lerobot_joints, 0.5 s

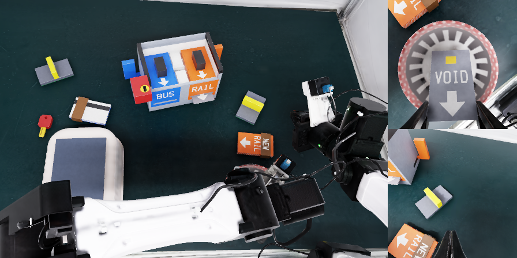R joints -9 68 24 5 -20 -15, 327 -299 100, 78 22 -59, 27 -96 0, 0. L joints -79 124 104 -53 -12 -34, 129 -168 85, 25 -24 -94, -68 -73 0, 54. Camera 1 2 714, 43 -10 -90, -5 -99 9
{"right_j1.pos": -9.2, "right_j2.pos": 68.0, "right_j3.pos": 24.2, "right_j4.pos": 5.3, "right_j5.pos": -19.8, "right_j6.pos": -15.1, "right_grip.pos": 0, "left_j1.pos": -79.3, "left_j2.pos": 124.4, "left_j3.pos": 104.1, "left_j4.pos": -52.8, "left_j5.pos": -12.0, "left_j6.pos": -34.4, "left_grip.pos": 60}

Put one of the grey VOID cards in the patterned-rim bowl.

{"right_j1.pos": -9.2, "right_j2.pos": 68.0, "right_j3.pos": 24.2, "right_j4.pos": 5.3, "right_j5.pos": -19.8, "right_j6.pos": -15.1, "right_grip.pos": 0, "left_j1.pos": -79.0, "left_j2.pos": 125.4, "left_j3.pos": 102.0, "left_j4.pos": -50.0, "left_j5.pos": -12.1, "left_j6.pos": -34.3, "left_grip.pos": 55}
